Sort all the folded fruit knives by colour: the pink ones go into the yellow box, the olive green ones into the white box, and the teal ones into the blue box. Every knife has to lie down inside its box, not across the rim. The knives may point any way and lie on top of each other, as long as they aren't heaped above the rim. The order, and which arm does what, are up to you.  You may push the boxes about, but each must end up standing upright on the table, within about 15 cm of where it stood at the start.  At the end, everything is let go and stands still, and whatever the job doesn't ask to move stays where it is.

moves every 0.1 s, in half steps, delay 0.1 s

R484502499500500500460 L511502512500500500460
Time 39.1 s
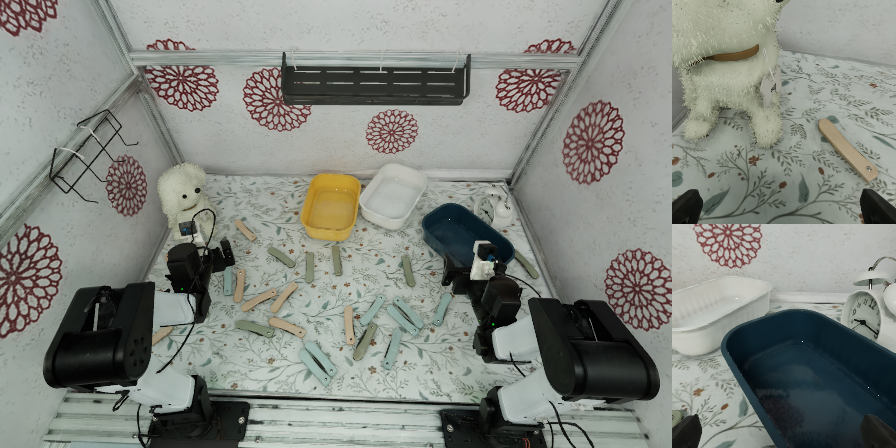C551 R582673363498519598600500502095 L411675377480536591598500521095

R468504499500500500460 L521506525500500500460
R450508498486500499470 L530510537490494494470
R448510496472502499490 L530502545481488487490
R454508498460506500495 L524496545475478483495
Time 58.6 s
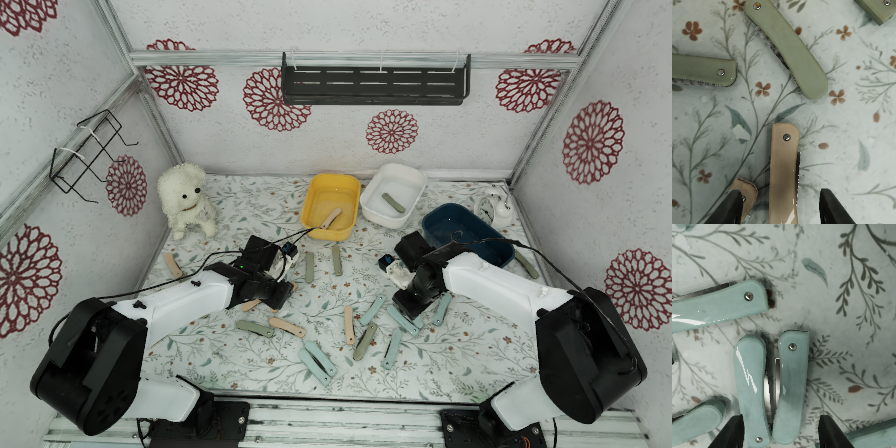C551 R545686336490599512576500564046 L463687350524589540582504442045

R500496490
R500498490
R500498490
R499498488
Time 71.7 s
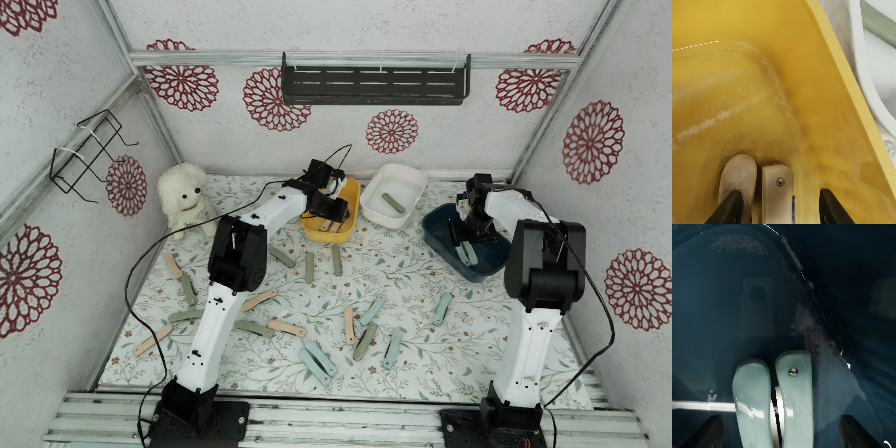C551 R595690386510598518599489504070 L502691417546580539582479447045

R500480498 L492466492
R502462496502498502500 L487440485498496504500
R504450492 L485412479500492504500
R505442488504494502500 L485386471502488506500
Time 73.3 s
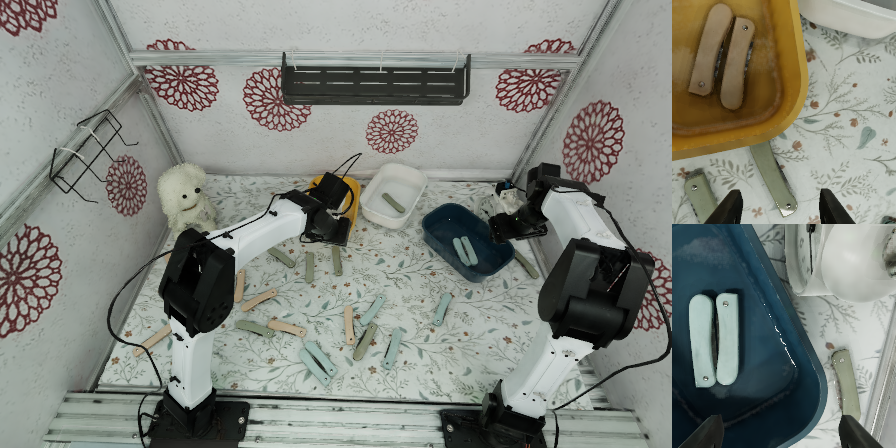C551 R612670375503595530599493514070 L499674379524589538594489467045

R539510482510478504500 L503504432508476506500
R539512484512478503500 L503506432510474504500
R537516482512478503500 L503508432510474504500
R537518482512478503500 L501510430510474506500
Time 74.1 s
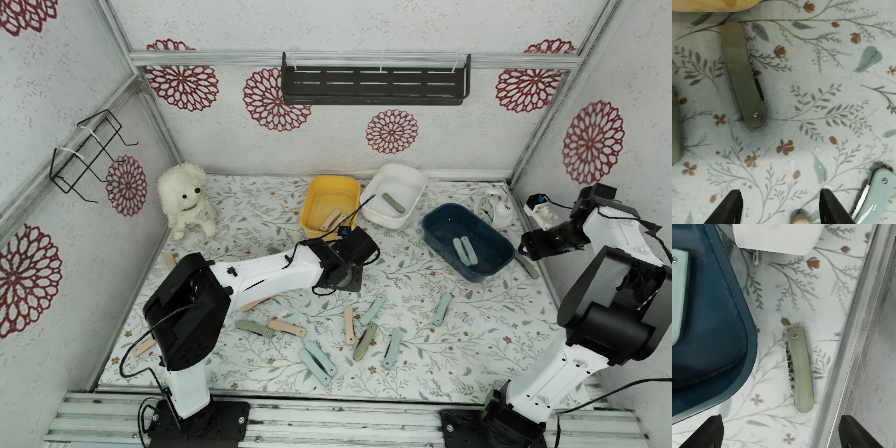C551 R629672367497592539597493524070 L503681352510590542598497482045

R526544489514480503500 L495512428510474506500
R518552493512480503500 L491512432510474506500
R512550499512480503500 L487508441508476508500
R504550506510482504500 L482506451508478508500
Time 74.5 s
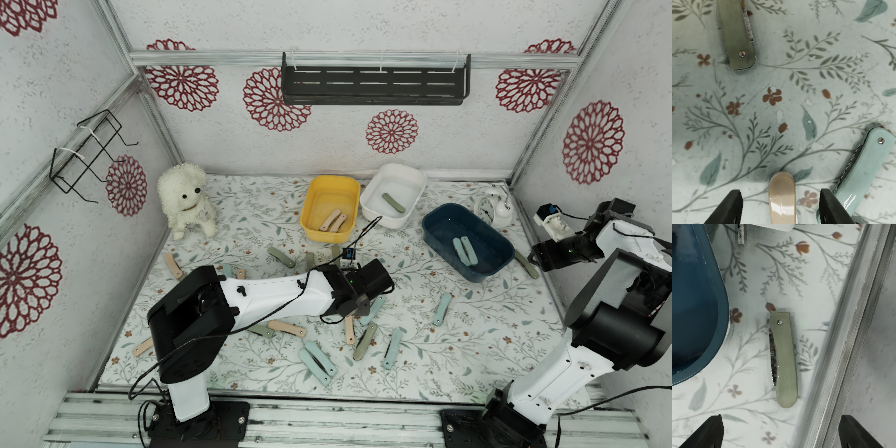C551 R635676364495590543596492528070 L505685340505589545599499490045

R498546506506486506500 L479502471508482508500
R494550506504488506500 L477504475506484508500
R494552504502490508500 L477504477506488510500
R492556500500492508500 L477504475506490510500
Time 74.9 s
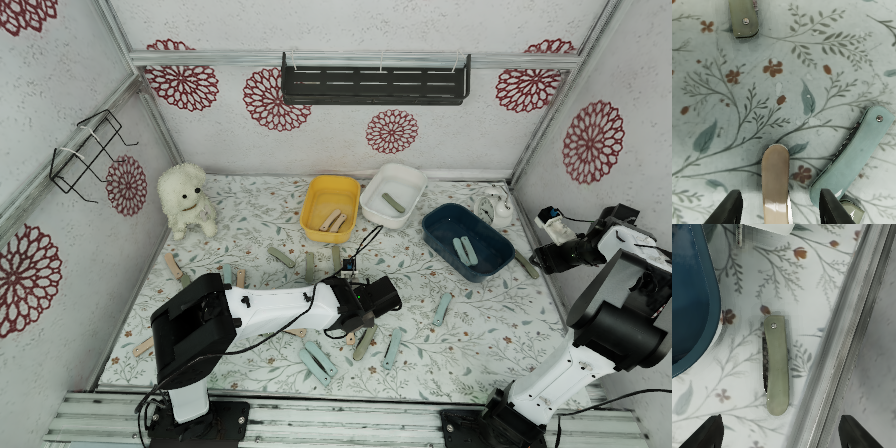C551 R636677365494588547594489532070 L506686335503589546600499496045

R494554498498492508500 L479506475504492510500
R492552498498494508500 L475506479505492512500
R492550500498494508500 L477506481505492512500
R492552498498494508500 L477506481505494512500
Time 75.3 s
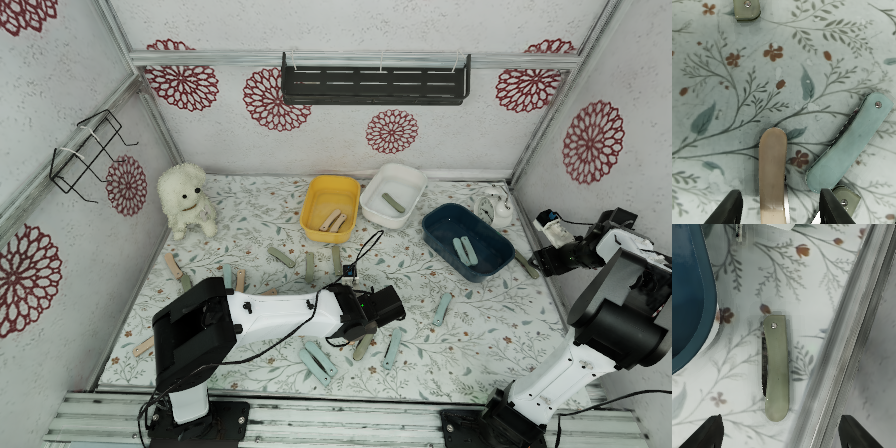C551 R636680365493587548594489533070 L507686331501588547600499499045

R492552498498494508500 L479508481505494512500
R492550496498494508500 L477508487505496512500
R490544496498494508500 L478506493505496512500
R490540496498494508500 L476506497505496512500
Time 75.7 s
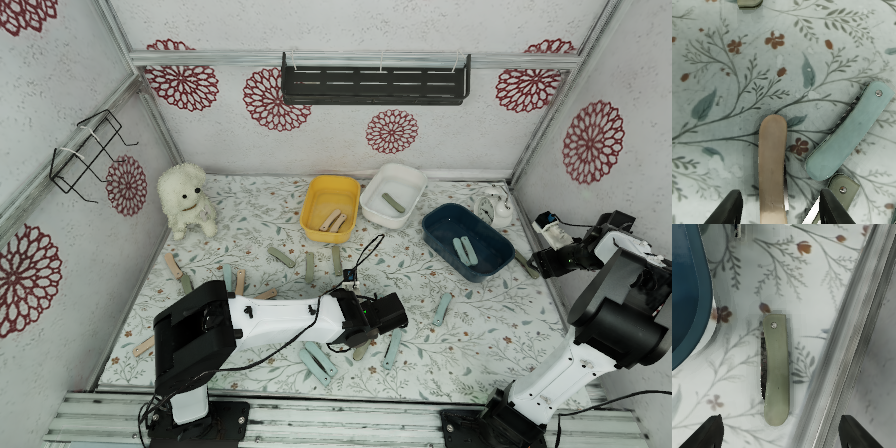C551 R637682365493587549593489534070 L507686328501588547600499501045

R490540496496496508500 L476506497505498512500
R490540496496496508500 L478506499505498512500
R490540496496496508500 L478506499505498512500
R490534496496496508500 L480506497504498510500
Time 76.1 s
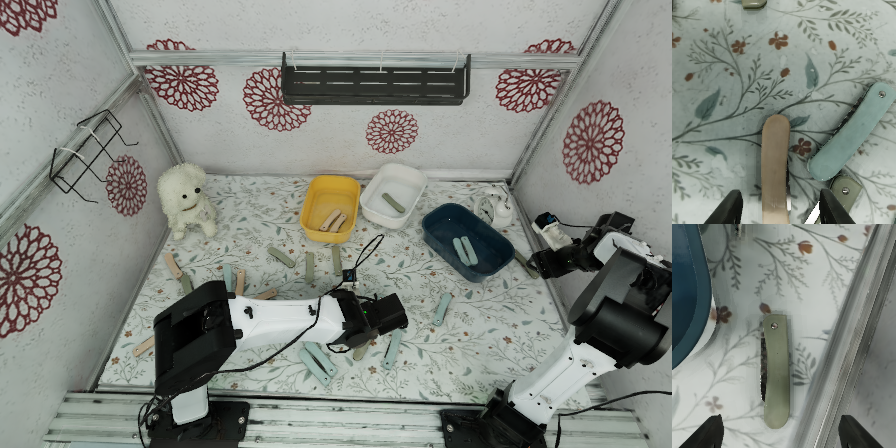C551 R637682365493587549593489534070 L506686328500588548600499502045

R494520498498496506500 L484508497502500508500
R498504500 L490506498
R500498502
hold
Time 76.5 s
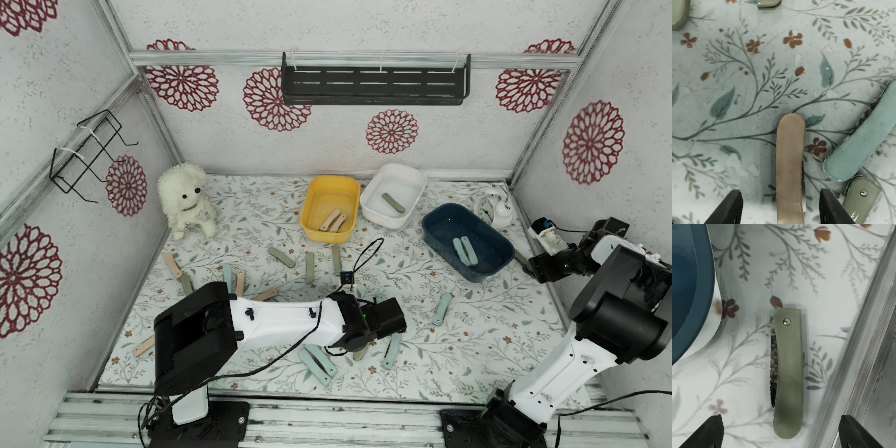C551 R635687364488587547593493536070 L504687328496587549600504502045

hold
hold
R504506502494502496477 L504506494500500500493
R506514502488502495477 L505512488500500500493
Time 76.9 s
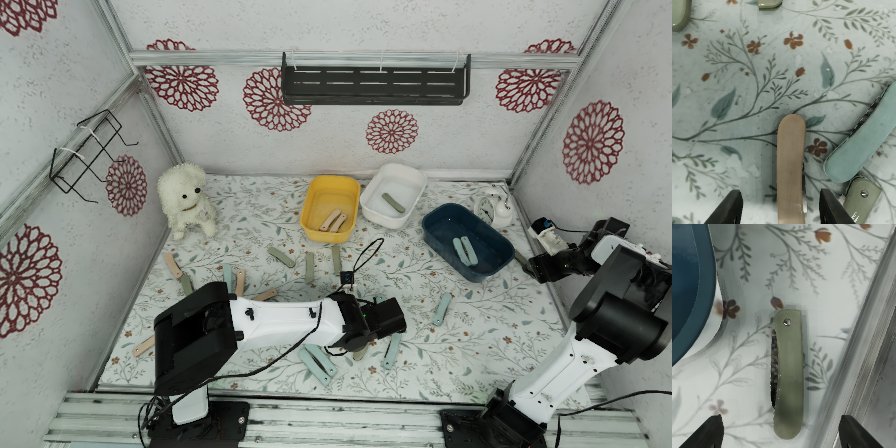C551 R635687364488587547593493536064 L504687328496587549600504502044

R510520504482502493487 L505520486
R512520501477504489500 L503526488
R508520502475504489500 L504530498
R504520498473504489500 L506528504
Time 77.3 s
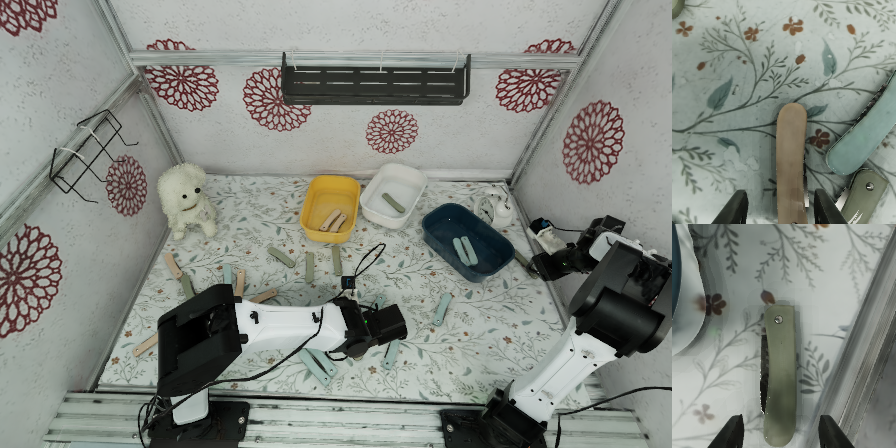C551 R637690366490590542593493537046 L504689326495587549600505501039

R504522498478506491500 L508526510
R504522496484506493500 L507522512
R504522496488506497500 L507520514
R504520498492506496500 L507520514
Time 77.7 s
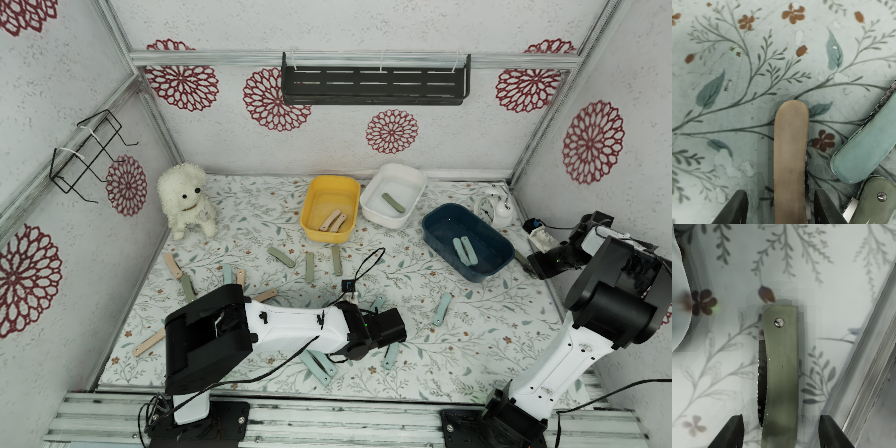C551 R637693366493593535592493538046 L504693326495587549600505502039

R504518502494504496500 L505520516
R504516506496504496500 L503520516
R504514506496504496500 L503516514
R502510504496504496500 L503510512
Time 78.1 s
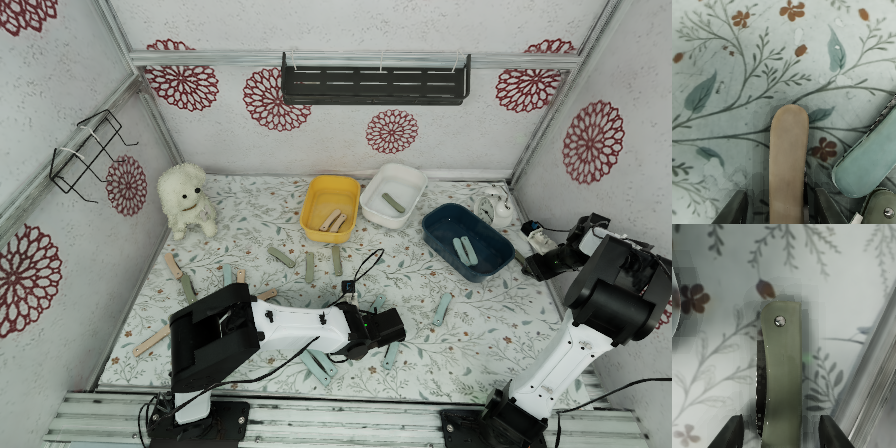C551 R637695366493594534593494537046 L504695327495587549600505502039

R504504502498504494500 L502506510
R504502502498504494500 L500506508
R502504500496504496500 L500506506
R500504496496504496500 L500506506
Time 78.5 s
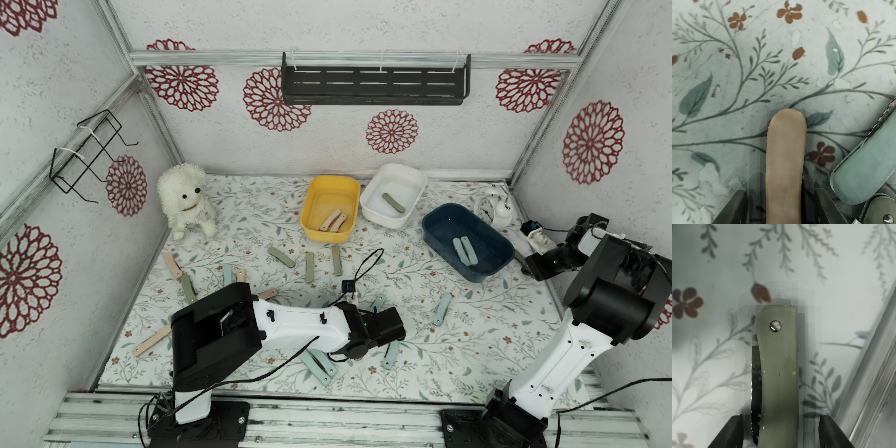C551 R637696367493594535593493537046 L505696328496587549600504502039

R500504496 L498506504
R500504496 L498504502
R500504496 L498504500
R500502498 L498504498
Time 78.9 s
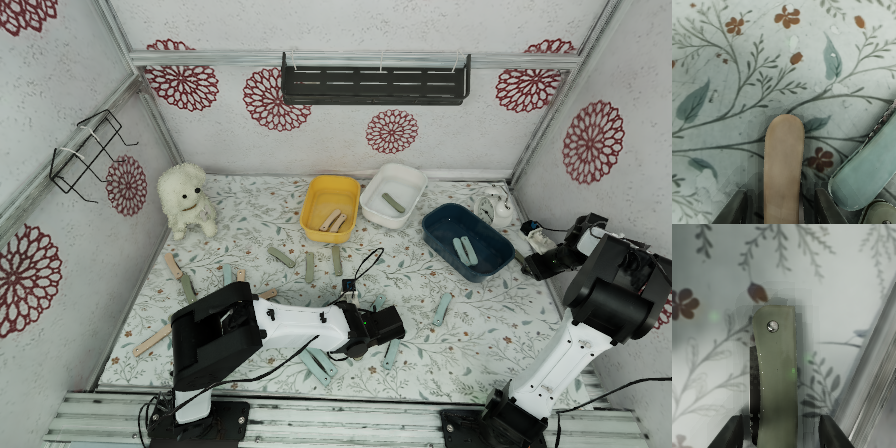C551 R637696367494594534593493536046 L505696328496587550600503502039

R498502498 L498504498
L498504498
L498504498
R500502498 L498504498
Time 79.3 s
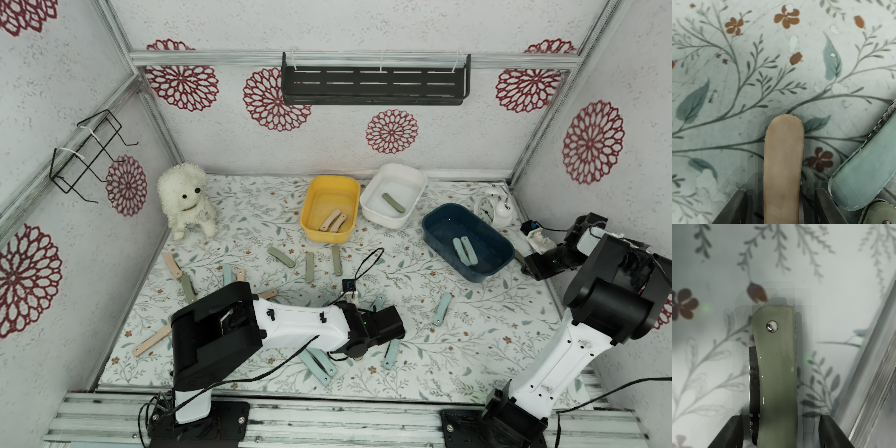C551 R637696367494594534593493535046 L505696328496587550600503502039

R500504496 L498504498
R500504498 L498504498
L498504498
R498502498498498498460 L498504498498500500461
R498502498498498500460 L498504498498500500461
R500502498498498500475 L496504496496500502479
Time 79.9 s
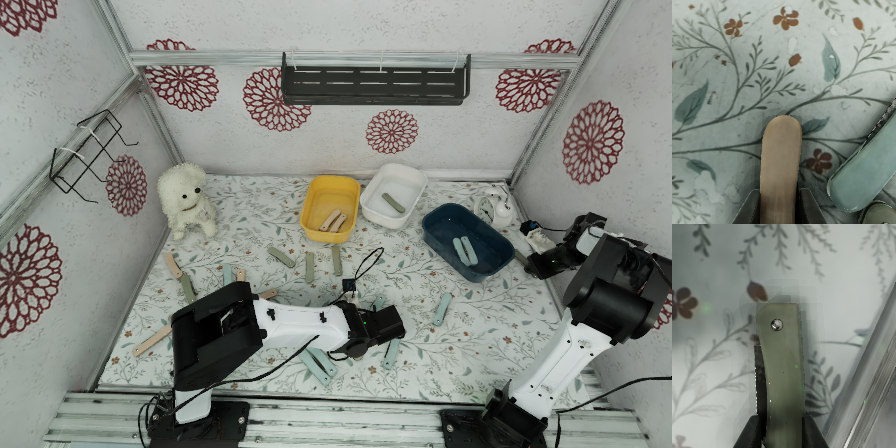C551 R637696367495594533593492535025 L505696329497586550600503502022

R500502496498498502476 L496502496498500502479
R498500496498498502476 L496502496498500502479
R498500496498500502476 L496502496
L496502496
L496502496
L496502496
L496502498
L496502498
L496502498
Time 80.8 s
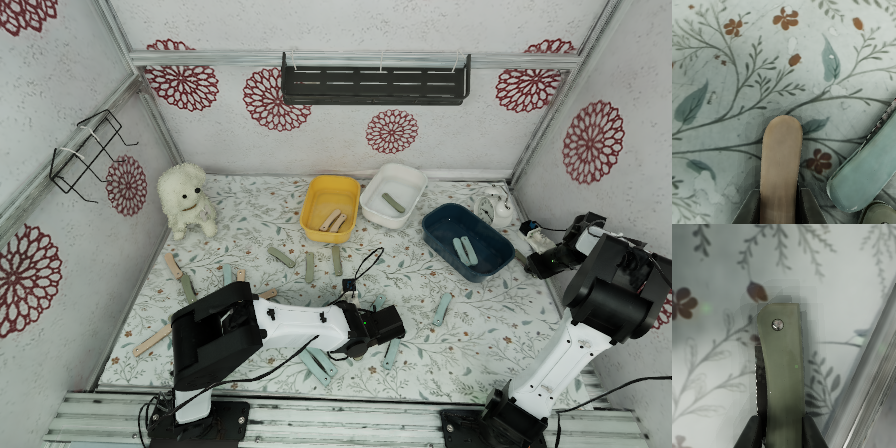C551 R637696367496594533593492536025 L505696329497586550600503502022

L496502498
L496502498
L496502498
L496502498
L496502498
R502476498 L496484496
R502450496502498498490 L496466494
R502410492506496498490 L494440504498504504490
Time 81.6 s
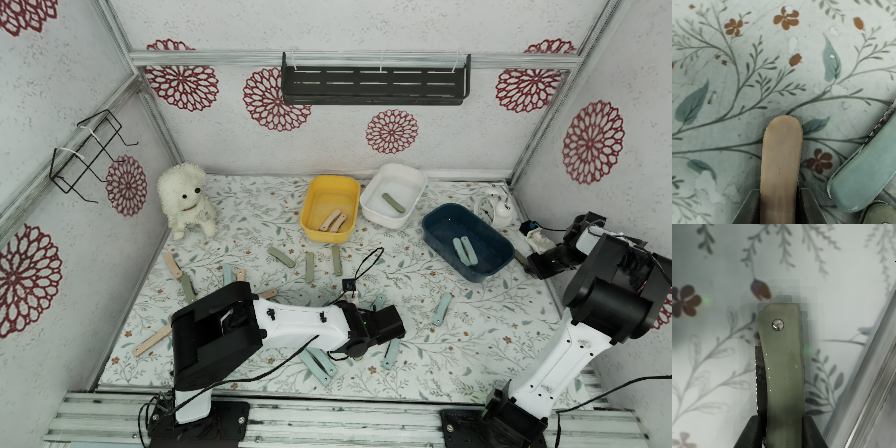C551 R637696366494595531593494536025 L505696329496587550600504502022

R504374490512494493490 L497414516500510502490
R500354492516494491490 L506402536504512498490
R494350496518494491490 L518394553512516491490
R486372499516494493490 L529396561515516487490
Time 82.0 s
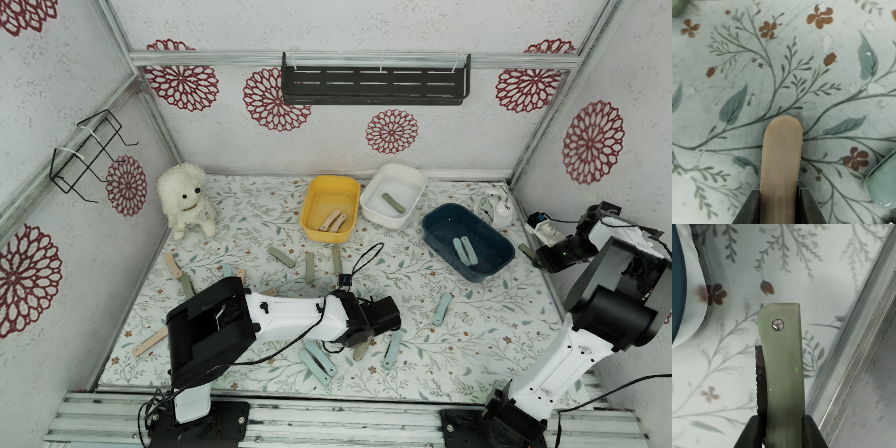C551 R637683365495595532592492538025 L499692330488589543599514499022

R470392503512494497490 L529404567517518487490
R456402510510494498490 L529410571517518487490
R453402514512494497490 L531412571519518485490
R435410529514494495490 L533412577519518485490
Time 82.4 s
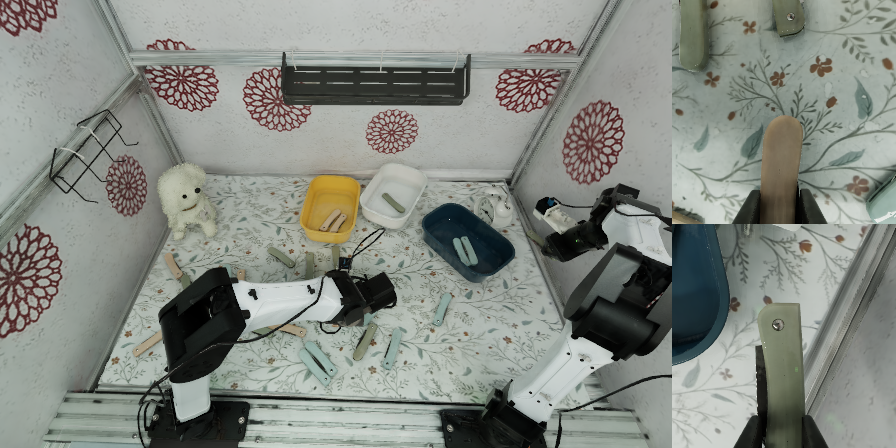C551 R635670366496594535591489540025 L498687337487589543598517493022

R426422537516496495490 L534412579521518485490
R426434539514498495490 L534414579521516485490
R428446545514500493490 L532420581521518487490
R434454547516502491490 L530426583522518489490
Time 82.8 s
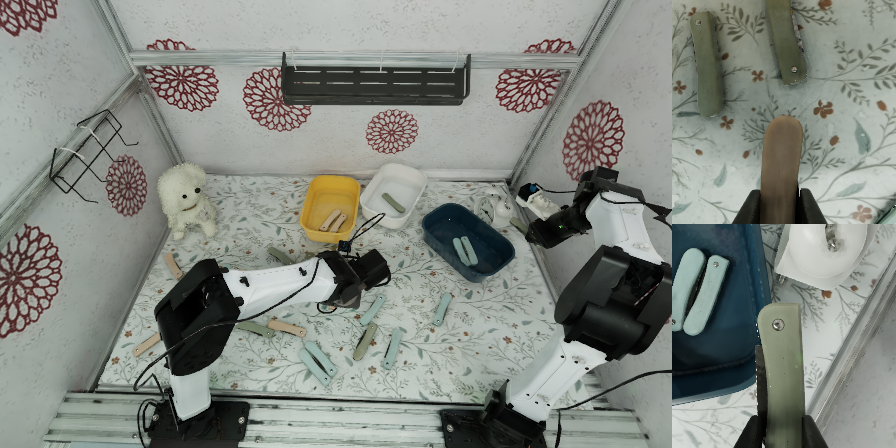C551 R623663371494593537588488545025 L497682346489589544598518488022

R440456549518504489490 L530430583522518489490
R440456555520504489490 L530436585522516491490
R440456557522506489490 L530438585520516493490
R442458555522506489490 L530438583522516493490
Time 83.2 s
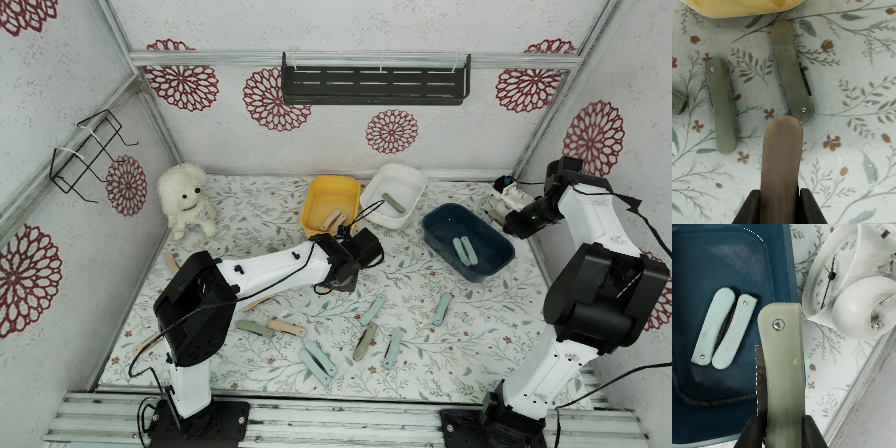C551 R611663378494593538587486548025 L495679355490589544596520482022

R443460559522506491490 L528436585522516491490
R441462561522506491490 L526436587522518493490
R445462563522506491490 L528436589524516491490
R443466567522504491490 L528438589524516493490
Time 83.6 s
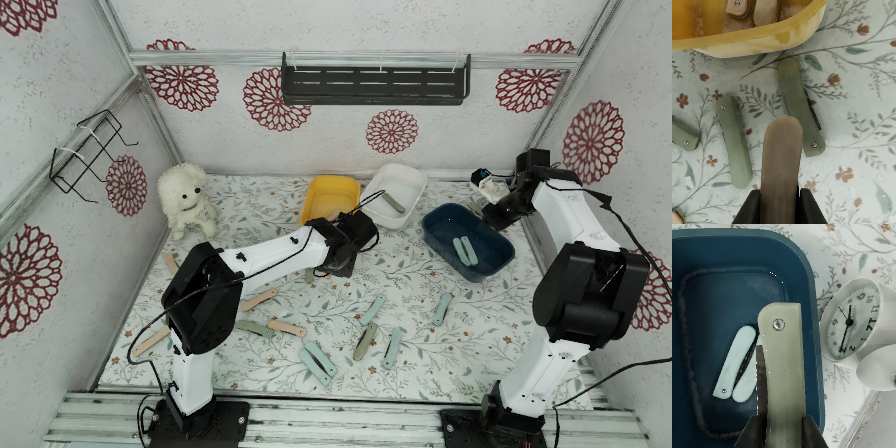C551 R599661384497591541585481549025 L494677365491589544594522476022

R441474571520504493490 L526438589524516493490
R445478567518506493490 L528436589524516493490
R441478567518506493490 L524436591524516493490
R439476567520506493490 L522436591524516493490
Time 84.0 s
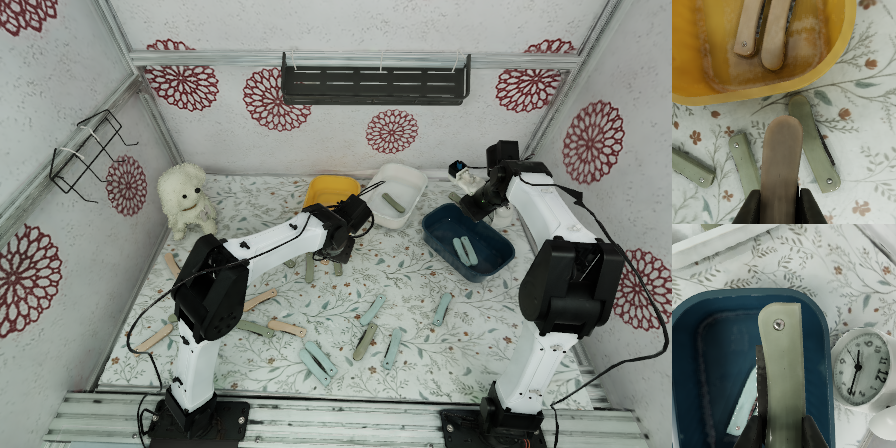C551 R588660392498590544583477551025 L493676374492589545592524470022

R441472567520504495490 L522436589524516493490
R439472569520504495490 L522438591524516495490
R437474569520504495490 L522440591526516495490
R439476565520506495490 L522440589526514495490
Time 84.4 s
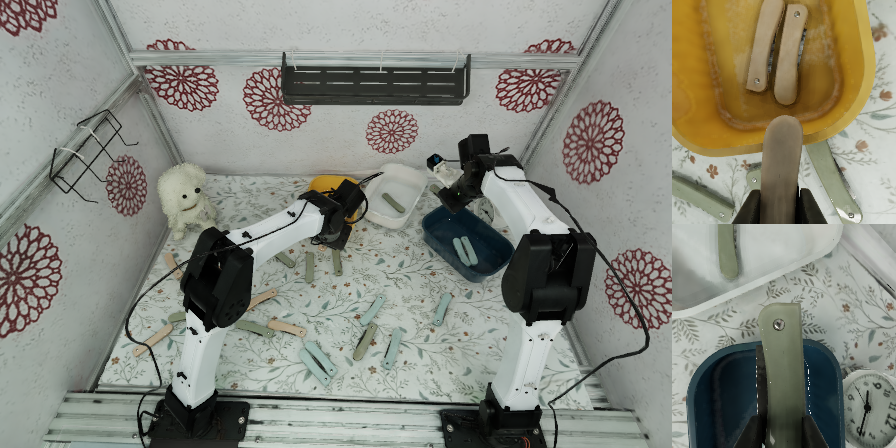C551 R577660401499588547581473552025 L492676384493589545590526464022

R437478561518504495490 L520442589526514495490
R437476563518504495490 L520442593526514495490
R441476561518506495490 L520442591526514495490
R441490559516506495490 L518446591526514497490
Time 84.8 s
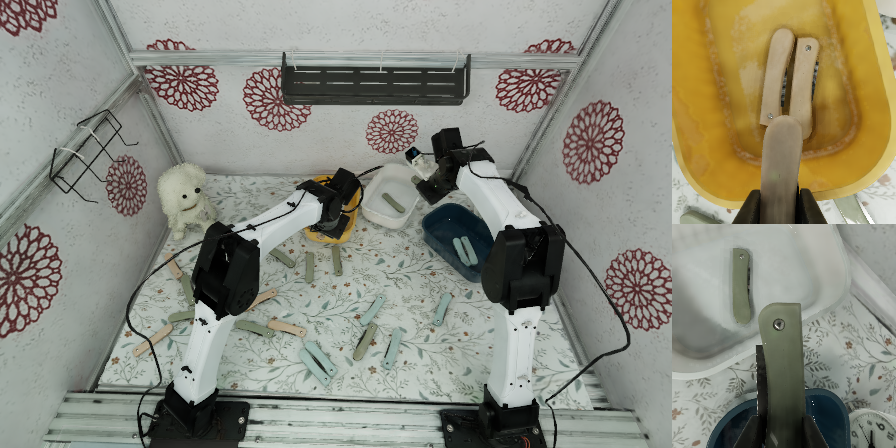C551 R567660408500586551579469552025 L491676393493589546587527460022

R440502557514504495490 L518450591526514497490
R446508556512504495490 L518452587526514497490
R454522554514504495490 L518460587526514497490
R462534554514504493490 L516464585526514499490
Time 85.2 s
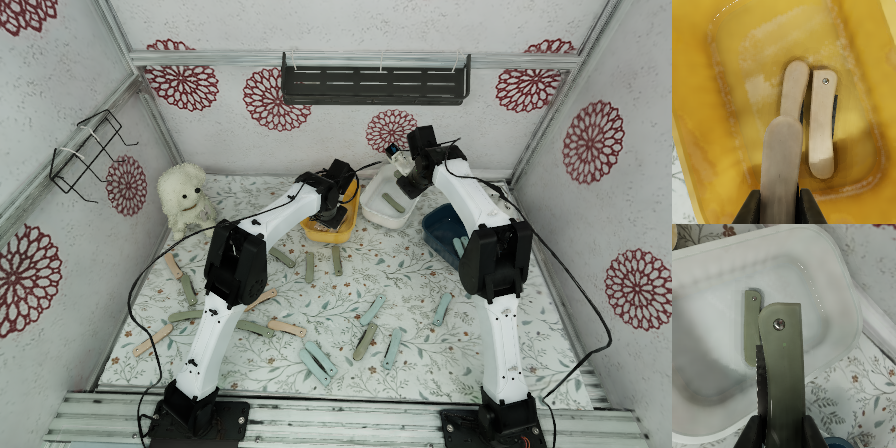C551 R555663418501584554577465553025 L490678404494588547584530454022

R470538551514504495490 L518466583526514497490
R477540559520504495490 L519476575526514497490
R485542557522504497490 L519480567526514497490
R488536555524502497490 L523480565528514497490
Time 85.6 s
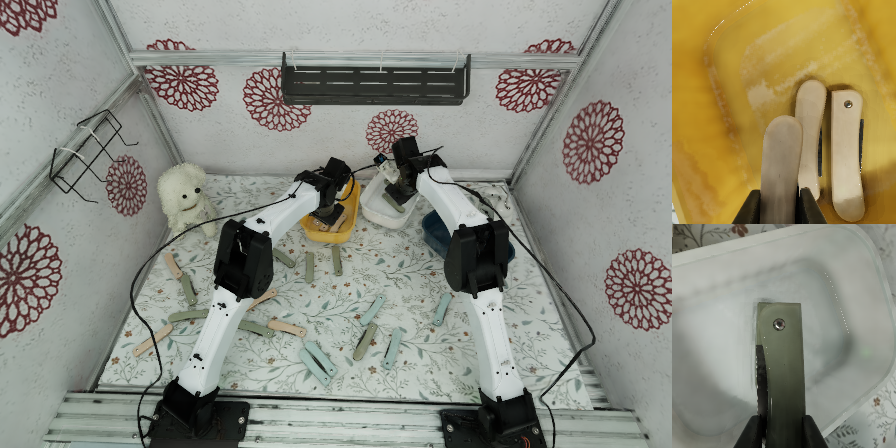C551 R550675422503584554575463554025 L488684411494589546580532449022

R492522546522502499490 L529464563532510493490
R494520540520502497490 L531460561532508493490
R494516536518502497490 L531458557534506490490
R496514536518502497490 L528462553532504491490
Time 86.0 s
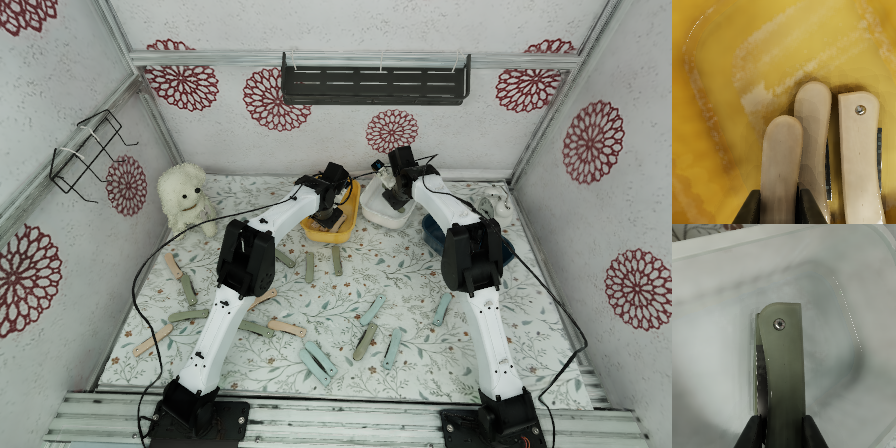C551 R550682426504582556575460553025 L488689413495588546576533445022

R495516532516500497490 L526466549530504491490
R495514528514500497490 L524468541526504493490
R495510524514500497490 L522470535522504495490
R495506524514502499490 L521474529520502495490
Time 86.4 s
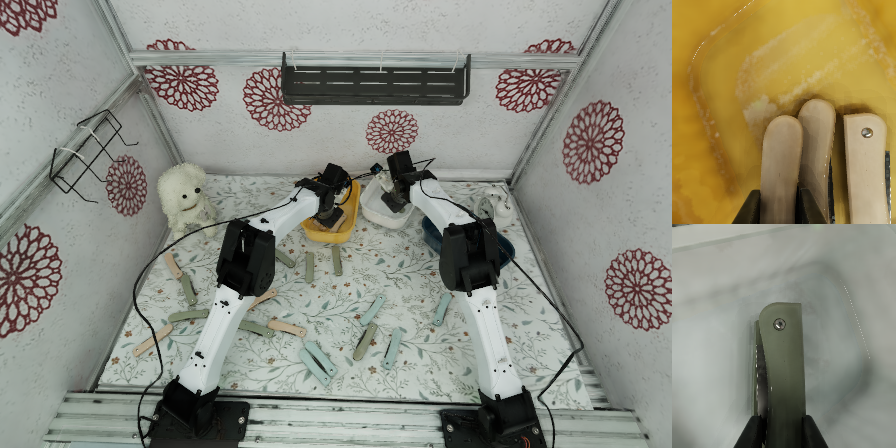C551 R550687428504581558574459553025 L489690416497586551576535445022

R497506524514502499490 L521478527520502495490
R497506524514502499490 L521482527520502495490
R497506522514502497490 L519482525516504497490
R499500520512502497490 L519478519514504497490
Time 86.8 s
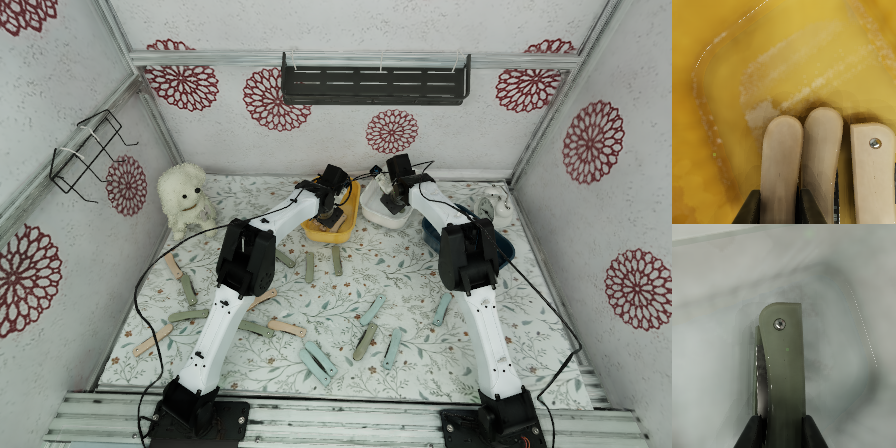C551 R549689429504581559574458552025 L489691417497585553576537446022

R499494518512502499490 L521476521514504497490
R497490518512502499490 L521476519514502495490
R497486518512502499490 L519476521514502495490
R497488516512502499490 L519476521514502495490
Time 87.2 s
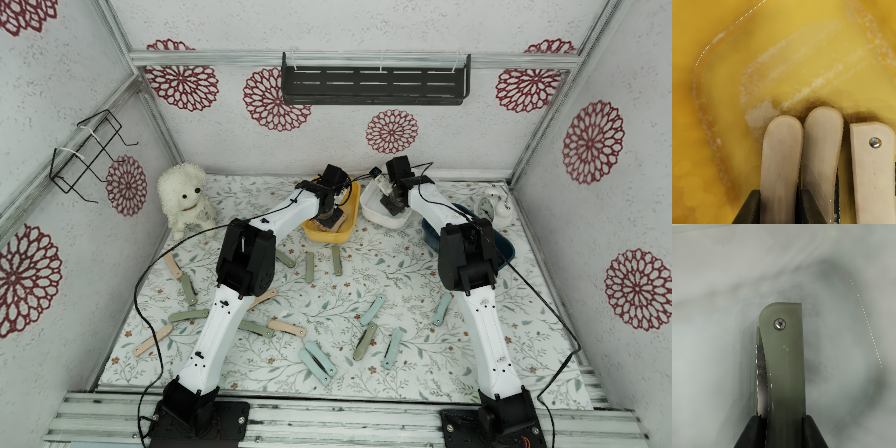C551 R550690429504580559574458552025 L489691417497585553576537446022

R497490514510502500490 L519476519514502495490
R498492510506502500490 L519478519514500495490
R496490506 L515478517512500495490
R498492504 L509480516510500496490
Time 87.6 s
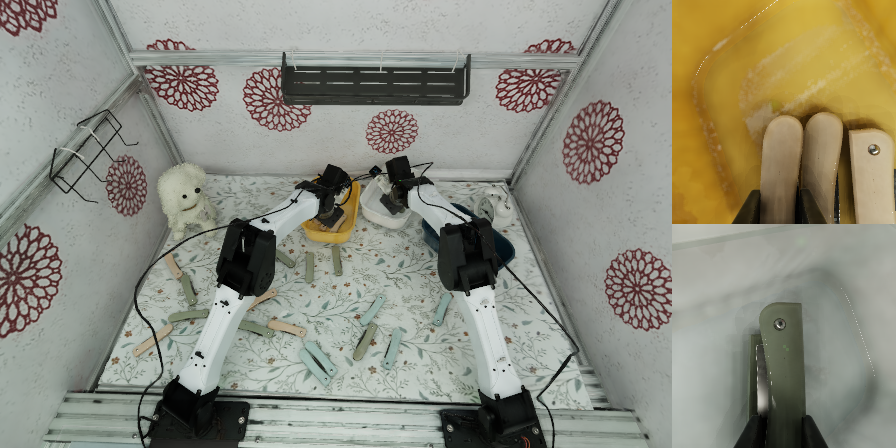C551 R550690431505578562574455550025 L490691418498584554575537446022

R498492504 L507480512508500498490
R498494502 L504482508506500498490
R498494502 L502486504
R500496502 L502488502
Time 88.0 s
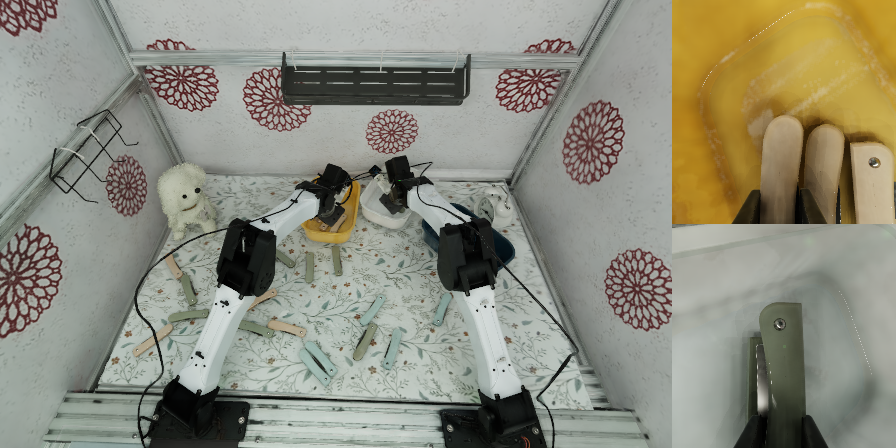C551 R549689431505578563574455550025 L490690420499582557576538447022

L502488500
L500490500
R500504498 L500490500
R502506496 L500490500
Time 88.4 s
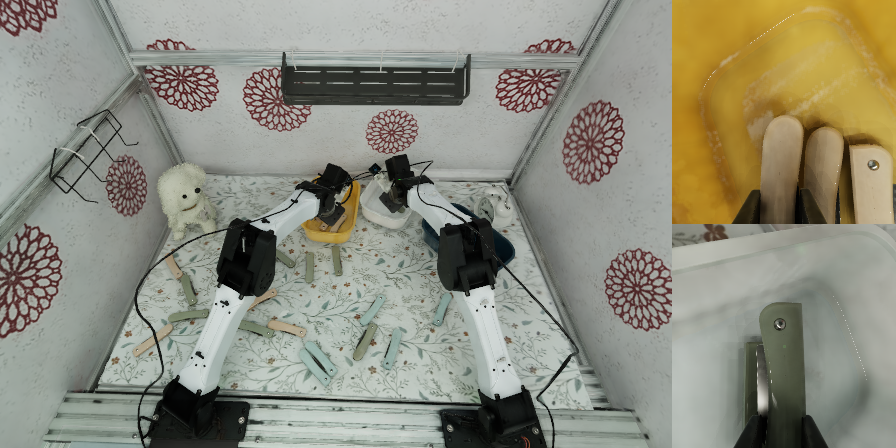C551 R549688432505577564574455549025 L491690420499582557576538447022

R502506496 L500490500
R502504496 L498490500
R500504496 L498490500
R500504496 L498490500
R500504496 L498490500
R500504496 L498490500
R500502498 L498492500
R500502498 L500492500
L500492500
L500492500
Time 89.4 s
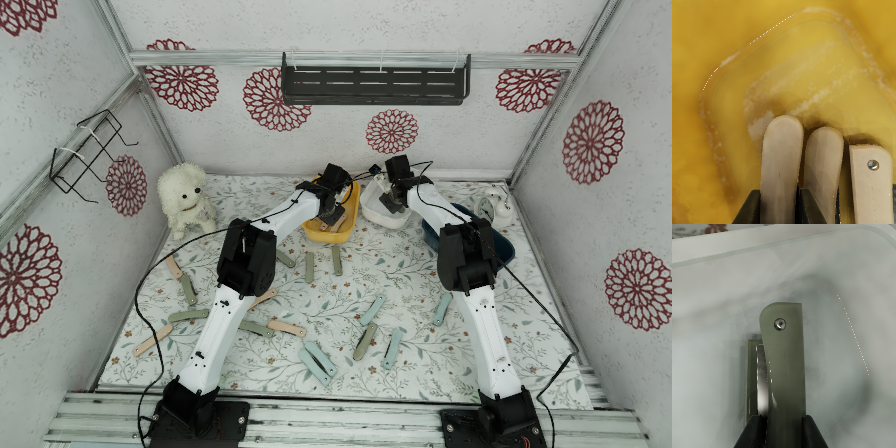C551 R549689431505578563574455550025 L491690420499582557576538447022

L500492500
L500494500
L500496500
hold
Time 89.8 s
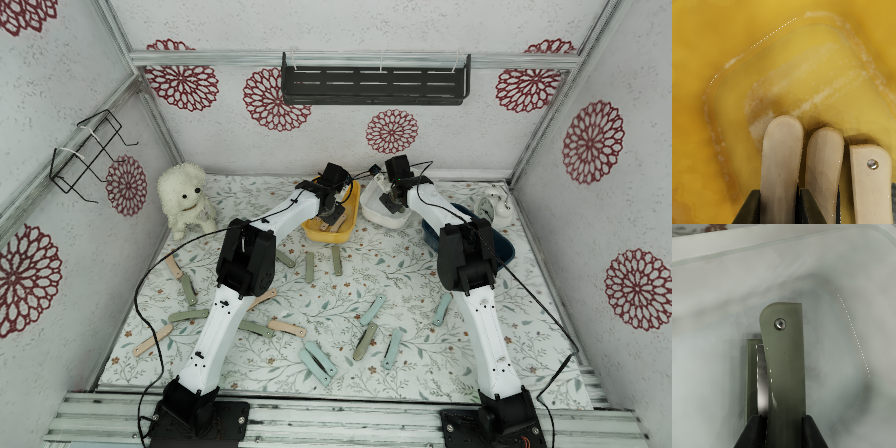C551 R549689431505578563574455550025 L491689420499582558576538447022

hold
hold
R500500500502500500522 L500500500500500500525
R500500500502500500522 L500500500500500500525
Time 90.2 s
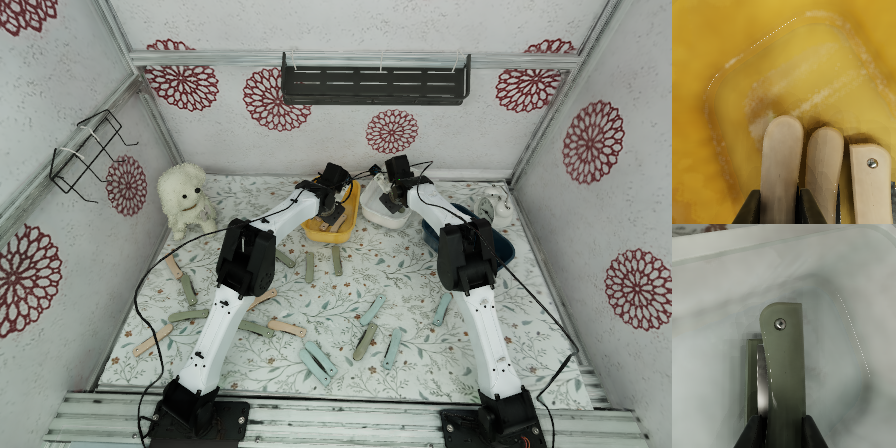C551 R549689431505578563574455550026 L491689420499582557576538447023

R500484494500500500519 L500488496500500500521
R498462492 L500478494
R493434480500498502500 L497462488
R491410470 L497450482498502500500
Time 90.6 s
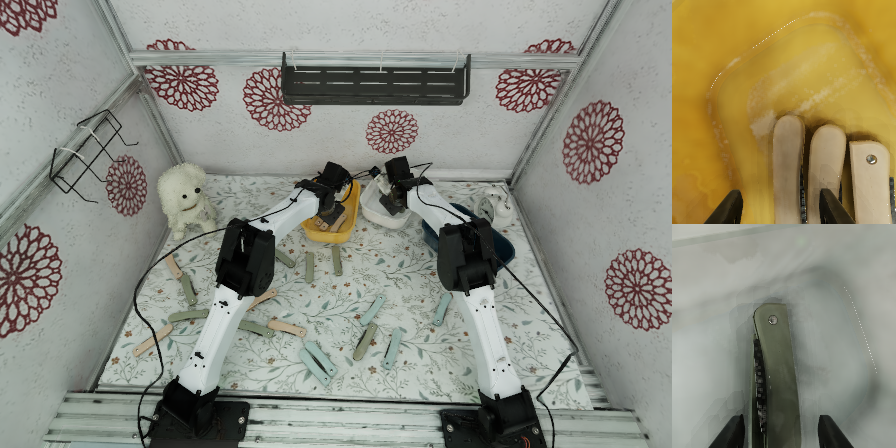C551 R549691430506579561574456551045 L490687420499582557576538447045

R486388457500498504500 L495446476496504498500
R480372449500498508500 L493448470494506496500
R475384435498498508500 L488456464492508496500
R473408425494498508500 L484468457490510494500
